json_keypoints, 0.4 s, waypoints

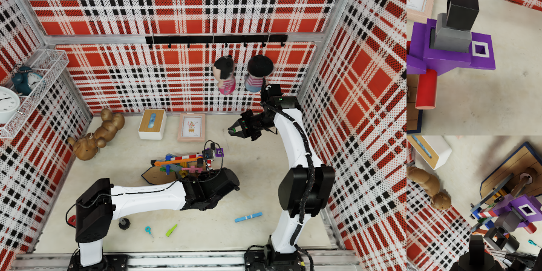R 390 -176 274, 23 71 -67, -65 -40 -64, 21. L 279 -121 175, 81 -22 -54, -5 -95 32, 43. Camera -133 -64 879, 64 0 -77, -1 -100 -1
{"right": {"points": [362.8, -261.2, 353.8, 403.8, -168.0, 287.0, 376.7, -184.4, 260.3]}, "left": {"points": [181.6, -94.1, 239.9, 277.4, -150.6, 185.1, 280.3, -91.4, 164.9]}}

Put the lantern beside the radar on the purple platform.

{"right": {"points": [370.1, -270.5, 322.6, 397.4, -175.4, 254.0, 381.5, -180.8, 243.0]}, "left": {"points": [181.6, -94.1, 239.9, 277.4, -150.5, 185.0, 280.3, -91.5, 164.9]}}
